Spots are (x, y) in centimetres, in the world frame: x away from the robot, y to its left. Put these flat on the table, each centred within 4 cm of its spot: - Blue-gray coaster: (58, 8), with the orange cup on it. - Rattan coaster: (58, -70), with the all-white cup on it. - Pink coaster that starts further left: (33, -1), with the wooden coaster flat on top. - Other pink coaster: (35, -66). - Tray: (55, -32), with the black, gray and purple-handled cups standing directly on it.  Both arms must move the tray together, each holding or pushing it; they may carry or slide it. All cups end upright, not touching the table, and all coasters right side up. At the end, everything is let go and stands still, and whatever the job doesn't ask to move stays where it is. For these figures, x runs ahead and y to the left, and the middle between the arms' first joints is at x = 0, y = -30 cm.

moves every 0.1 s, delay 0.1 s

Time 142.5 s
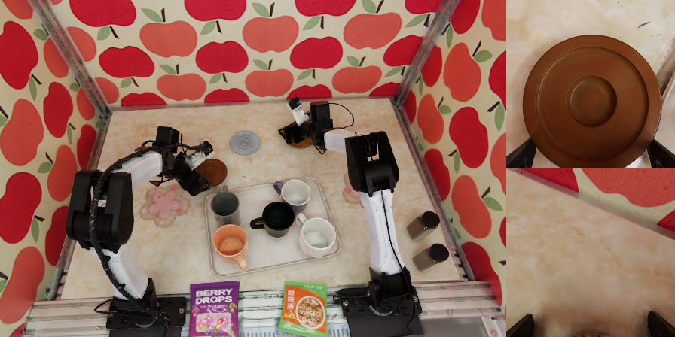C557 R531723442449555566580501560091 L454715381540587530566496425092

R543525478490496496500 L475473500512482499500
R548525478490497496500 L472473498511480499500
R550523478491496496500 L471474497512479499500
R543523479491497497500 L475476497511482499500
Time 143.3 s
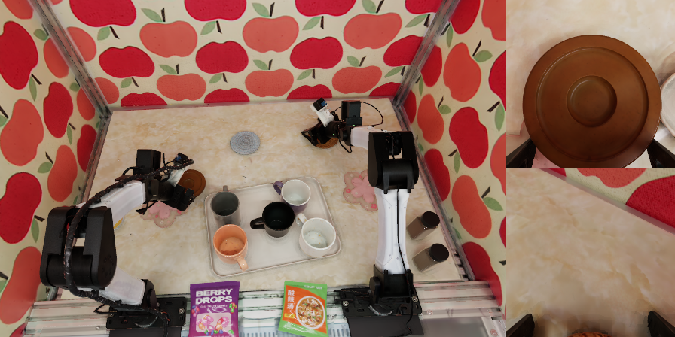C557 R553723440443555560573501568092 L439715366524587542589497455092

R541520484493496497500 L471484490509481500500
R541519486493496498500 L469488484507481501500
R545518488494496498500 L470495484507481501500
R548518489494496498500 L472500485507482502500
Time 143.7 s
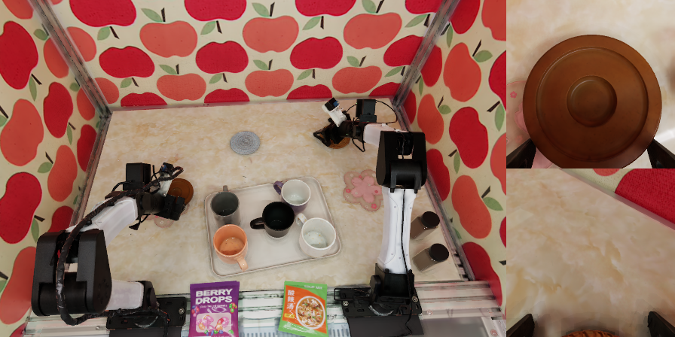C557 R562723439440556557569501572092 L431717358516588545596497472092

R542518489495496498500 L477502489507485502500
R541516490495496499500 L484501499508490502500
R538515490496496499500 L490497510510493502500
R536514491496496499500 L493498512509495502507
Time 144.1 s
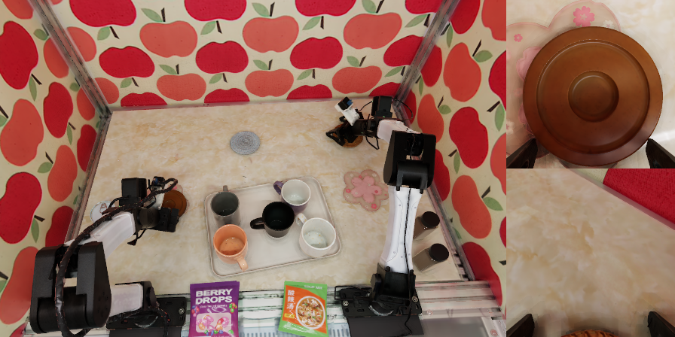C557 R572723439437556553565501576092 L428722351512590543598496482089

R529514491496497499500 L492497512509496502500
R526512492496498499500 L490497512509496503500
R523511493497498499500 L489498511508496503507
R523511494497498499500 L488498510508497503500
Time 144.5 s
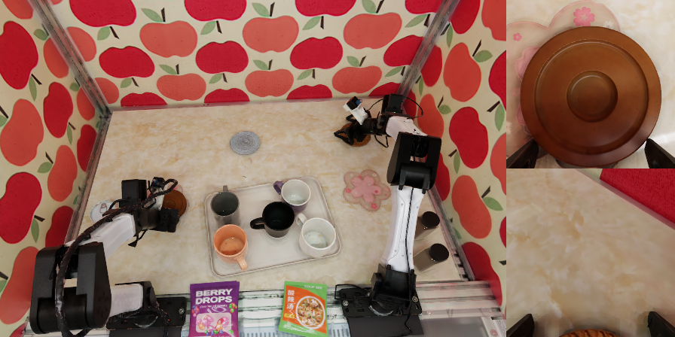C557 R578723439434556550561501579092 L428722351512589544598495483087

R524510495 L488498510508497503500
R522510495 L488498510508497504500
R521508495498501499500 L487497509507496504500
R520507496499500499500 L488497508507497504500
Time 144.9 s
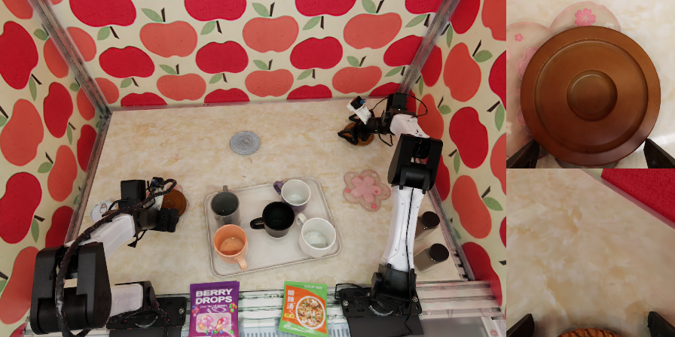C557 R581723439432556548559502581092 L428722351512589544598495483086

R519506497 L488497508507497504500
R517505498 L488497508507497504500
R514504498500501499500 L488497508507497504507
R512504499 L488497508507497504500
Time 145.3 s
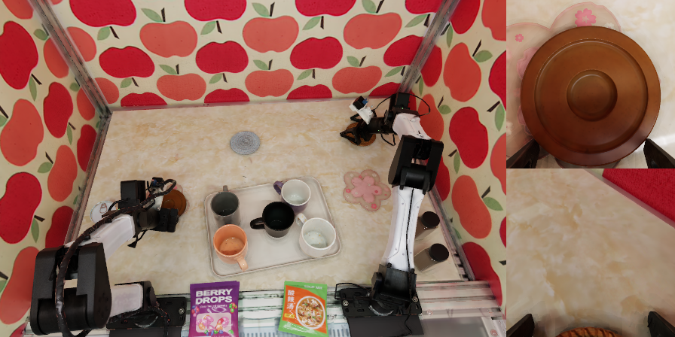C557 R582723439431556546557502582092 L428722351513588545598494483085

R512503499 L488497508507497504500
R512504499 L489497508506497505500
R512504499 L489497508506497505500
R512504499 L489497508506497505500
R512504499 L489497508506497505500
R512504499 L489497508506497505500
R513504499 L489497508506497505500
R511504500 L489497508506497505500
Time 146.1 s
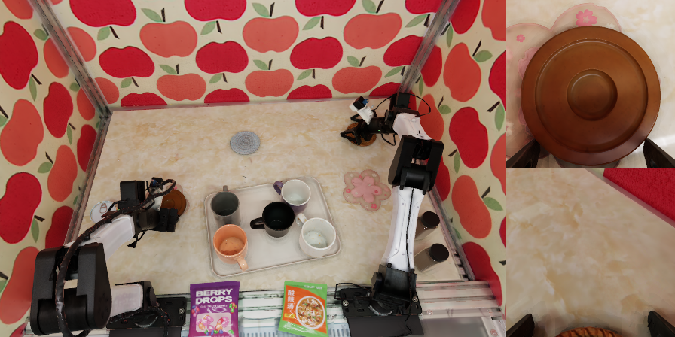C557 R583723439431555546557502582092 L428722351513588545598494483085

R509504500 L489497508506497505500
R506504501 L489497508506497505500
R505503501 L489497508506497505500
R505504501 L489497508506497505500
R504489505504500500460 L489497508506497505514
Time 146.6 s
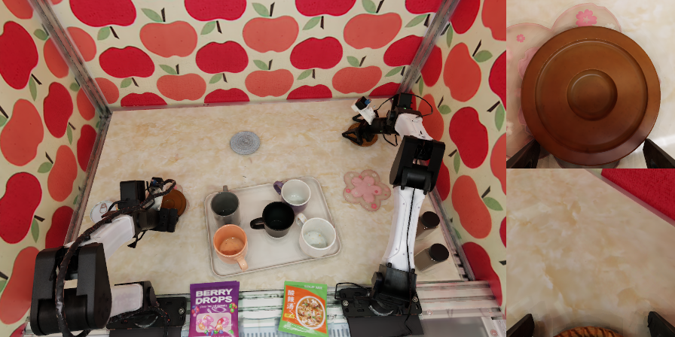C557 R584723438431555547557502582092 L428722351513588545598494483085

R503474508508499501460 L489497508506497505508
R503476507507499500462 L488497508506497505506
R501464511511498500482 L486497508506497505500
R500449515515498500491 L486497508506497505500
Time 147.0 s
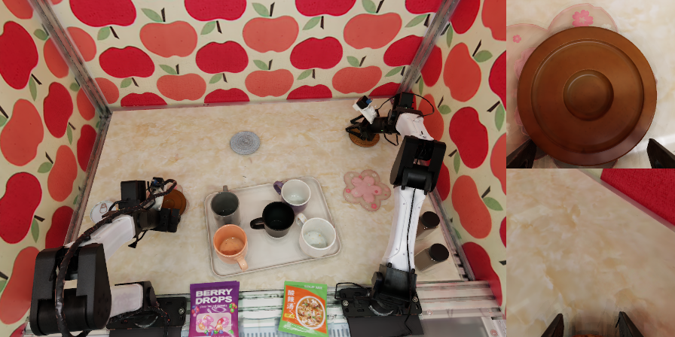C557 R584721438430554547557503582037 L428722351513588545598494483091

R499449515515497501500 L486497508506497505500
R498446513515497500500 L486483515511497505500
R498443512515497500500 L485470522515497505500
R497442509514497501500 L485457528520497505500
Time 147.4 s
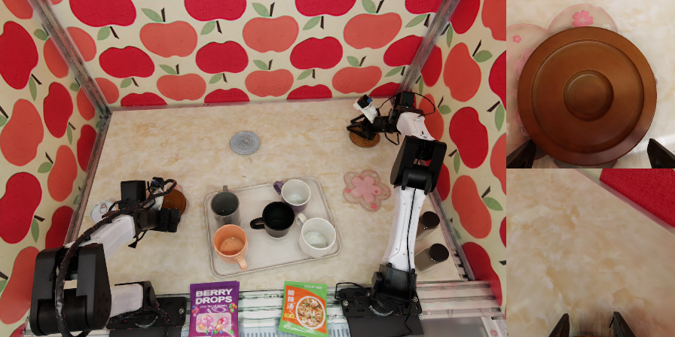C557 R584721439430554547557503582036 L427722352512588546599495484092

R491435498514498500500 L493449528519499504500
R486429487514499499500 L500444528517501503500
R487427491515499499500 L501454522513501503500
R493429508518499498500 L500468514509501502500
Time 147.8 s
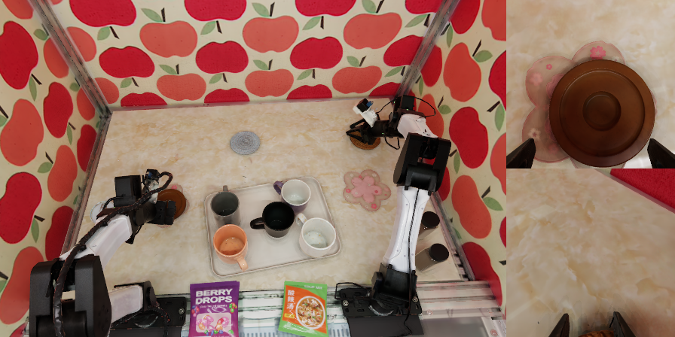C557 R582719430430556544558509581036 L426712358510583555599499484092

R495434515520499497500 L499476507507500502500
R488441499516499497500 L507473515508502501500
R481439485514500497500 L516466525511505500500
R479431481515501496500 L521462533512507499500
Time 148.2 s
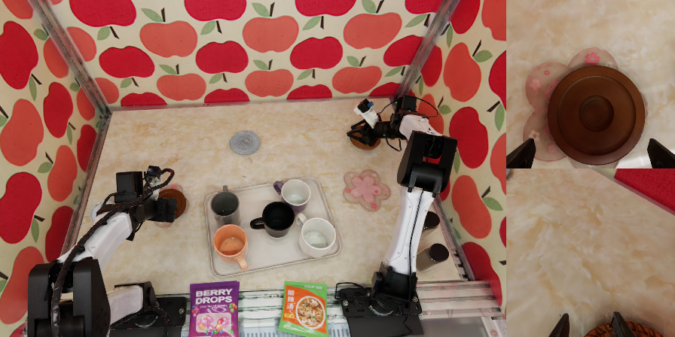C557 R581718425431558544559509580036 L429710358511584554598499481092

R483429498518500496500 L513468527511504499500
R482432499519500496500 L514471527511505498500
R481441493517501496500 L519472529511507497500
R477447479513502496500 L525469535512510496500
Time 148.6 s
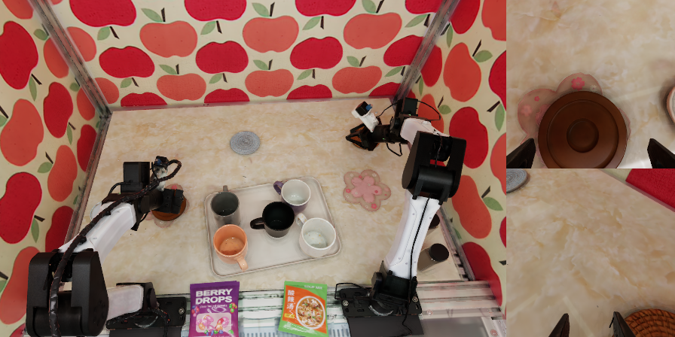C557 R577712416434560546561507579036 L434708364515583554597498476092

R476443479514502495500 L528466540514511496500
R477439482515502495500 L528465541516512495500
R477441483515503495500 L529466540516513495500
R478445481514504496500 L529467540516514495500
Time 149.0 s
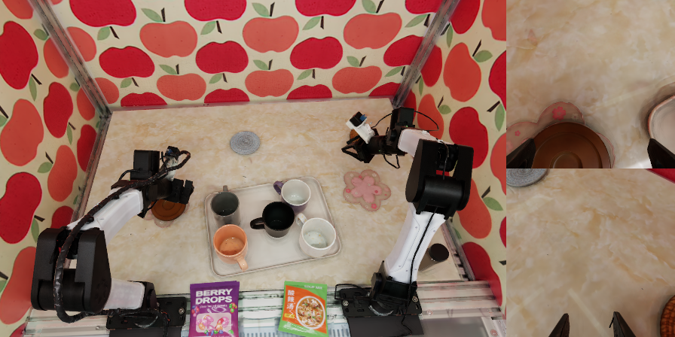C557 R571708403439564546564507577036 L442706372523581554594495467092

R477448479513504496500 L529466539516515496500
R477450479513504496500 L529465539517516496500
R477450480513504496500 L529465538517516496500
R477451479513504497500 L529466537517517495500
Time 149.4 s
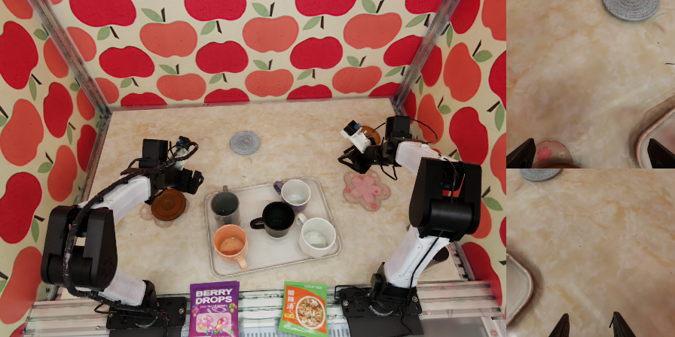C557 R564704388445570546568505573036 L451705382534577553588493454092

R477452478512505497500 L529466536517517495500
R484456490513504498500 L521467528515513496500
R483458488511504499500 L521467527515513496500
R482461484510504499500 L523467528515514496500
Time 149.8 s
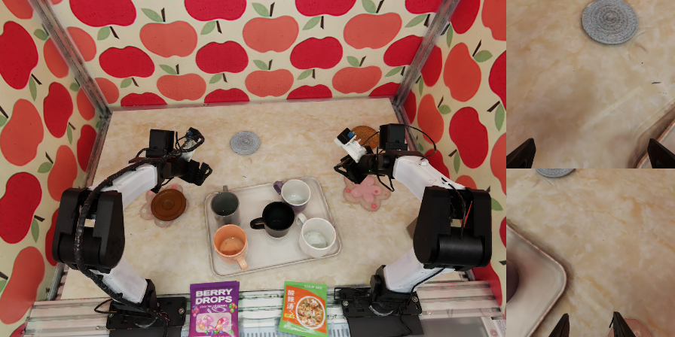C557 R561700381450572549571501570036 L456704388541574552584492446092

R476462473508504499500 L527468533516515496500
R481461483510503500500 L521469526515513496500
R482461483510504501500 L521468525515513496500
R482465480508505501500 L522467527515514496500
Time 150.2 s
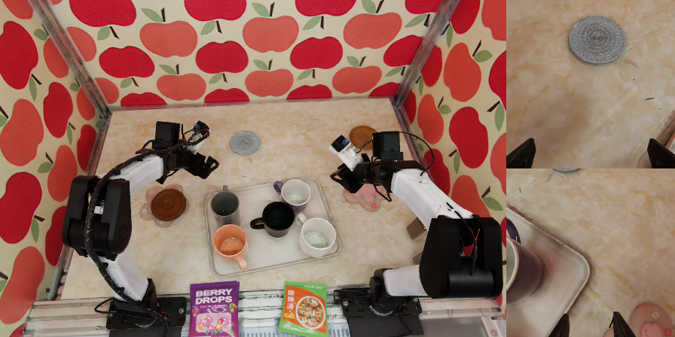C557 R557696371455575549574500568036 L462703393549571550577492437092

R476465471507505501500 L526467532515515495500
R481464481509504502500 L521470524514513496500
R482466481509505502500 L521471521513513496500
R482469478507506502500 L523470523513514496500
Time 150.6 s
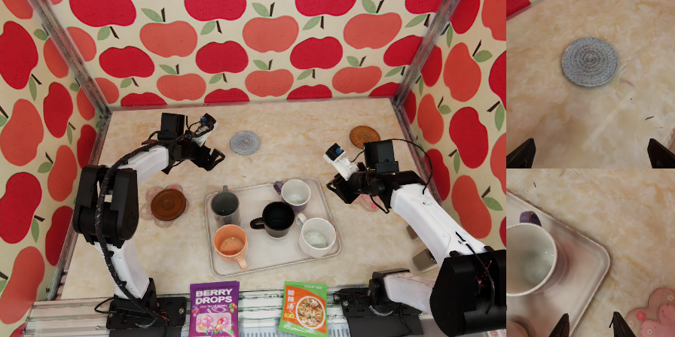C557 R551694360460578548576499565036 L468702401556567548570493429092

R476468469506505502500 L527469529514515495500
R482467479508505504500 L521471521512513496500
R484469479507506505500 L521473518511513496500
R483473476506507505500 L522473520511513496500
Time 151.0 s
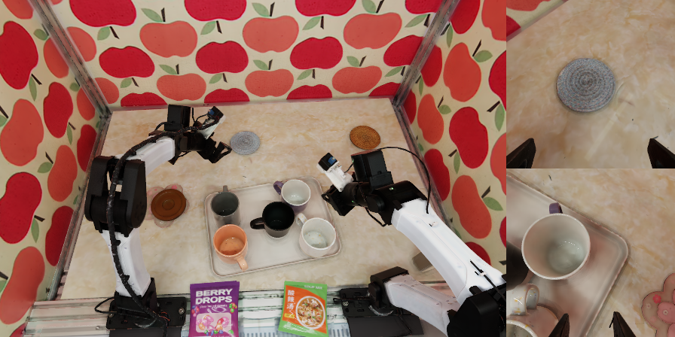C557 R547691351464580548578497563036 L473701407562564545563494423092

R477472468505506504500 L527473526512514496500
R481472477507506506500 L522474519511512496500
R485474477505508506500 L521478517510512496500
R485476476504509506500 L520481517509512497500
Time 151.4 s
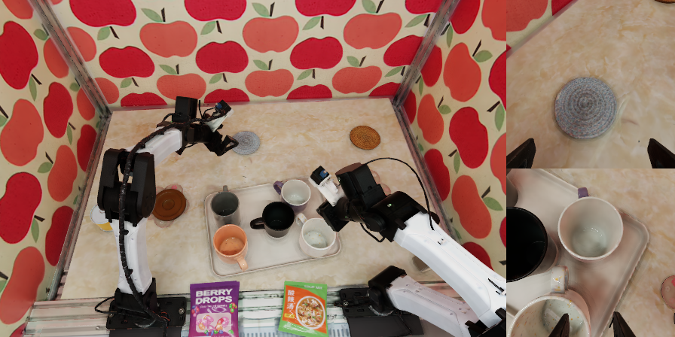C557 R543690340468584545578496562036 L480701414567561541555495417092

R480475468504508505500 L523482522509512497500
R483472477506508508500 L520483517508510497500
R484472480506510509500 L519485513507510497500
R484473483506511510500 L517486512507509497500
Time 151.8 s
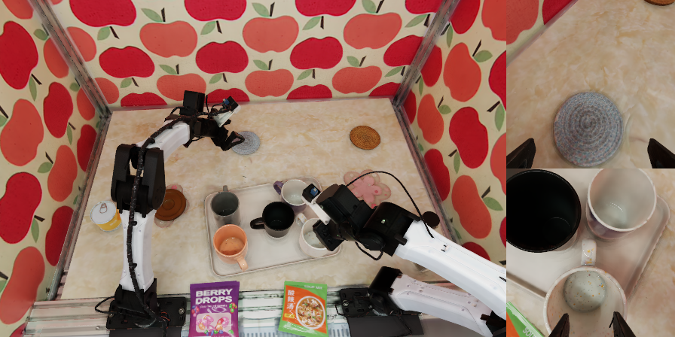C557 R540692328476588541579493561036 L485703420571560536549495413092

R480474481506508510500 L517485514507509497500
R481476485505509511500 L515485512507508497500
R484476492505509512500 L512483509507507497500
R486480499505508514500 L510484506507506497500
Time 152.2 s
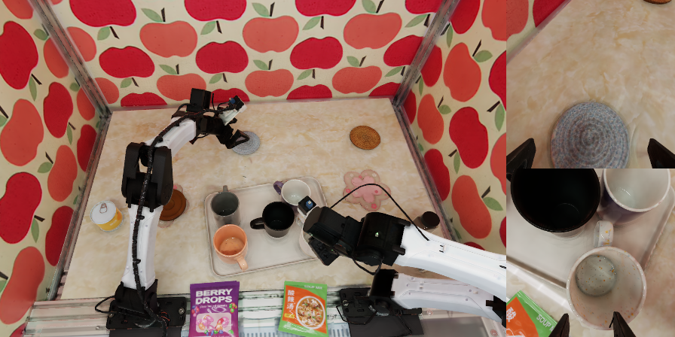C557 R537692320482589542580488559036 L490706423573560532545494411092

R485483503505506514500 L508484505507505498500
R484486504505504514500 L508485506507504498500
R483489502504502513500 L508485506507504498500
R483491502504502513500 L507485507507504497500
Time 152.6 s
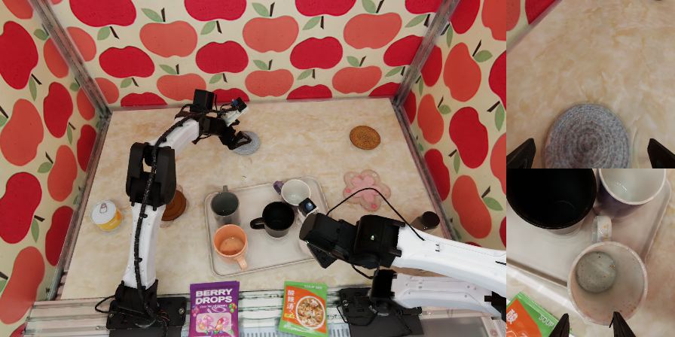C557 R538693319485589543582488556036 L491709423573561531544493410092

R482491502504501514500 L506484507508504497500
R480491503504501514500 L506484508508504497500
R480489503505501515500 L506481507508504497500
R480486504505500515500 L506478508509504497500
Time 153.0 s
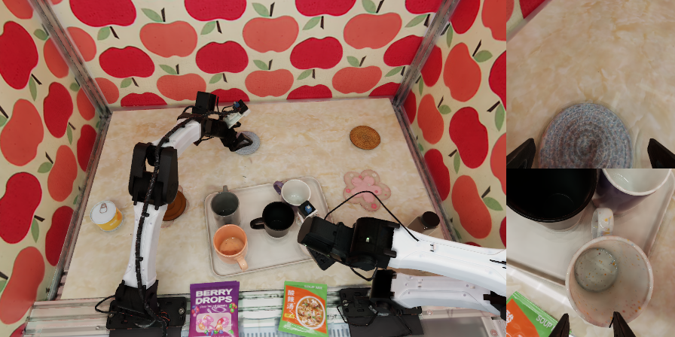C557 R538696319486590542583487555036 L492712423573562530543492410092

R481484504505500515500 L505476507509503497500
R481482504505500515500 L504474507509503497500
R481483504505500515500 L504475507509503497500
R481483504505500515500 L504475507509503497500
R482483504505500515500 L504475507509503497500
